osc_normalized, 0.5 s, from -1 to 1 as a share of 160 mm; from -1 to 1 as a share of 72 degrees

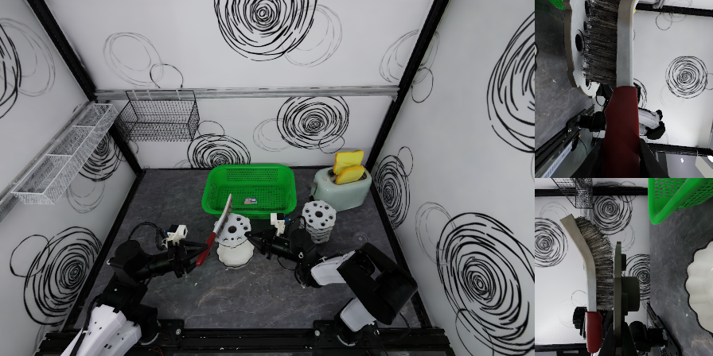R 241 1 179, 36 93 -1, -3 0 -100, 6. L 164 120 229, 34 -94 -5, 9 -2 100, 31. Camera -148 -69 882, 67 1 -74, 0 -100 -1

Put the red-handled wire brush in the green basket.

[-0.005, 0.000, -0.002, 0.000, 0.000, 0.000, 1.00, -0.087, -0.322, 0.014, 0.006, -0.031, -0.098, 1.00]
